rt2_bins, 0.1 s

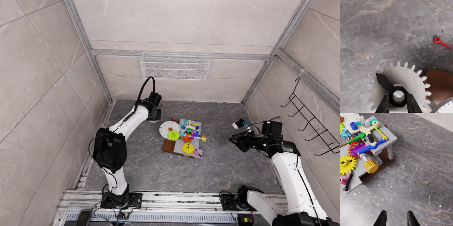R 258 -262 224, 58 45 -68, 62 -78 1, 26. L 426 175 174, 48 0 -88, 4 -100 2, 22. Camera -119 83 849, 65 -1 -76, 1 -100 3

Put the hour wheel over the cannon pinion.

0 128 128 128 128 128 128 183 123 118 139 128 127 137 226
